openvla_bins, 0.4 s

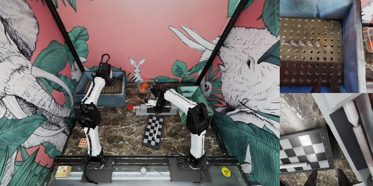R 135 146 875, -7 66 75, 48 -63 60, 33. L -226 -76 913, 1 10 100, 100 -6 0, 17. Camera 879, 0 -64 -77

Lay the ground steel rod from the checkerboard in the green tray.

122 161 99 132 190 192 107 114 128 174 141 124 130 48
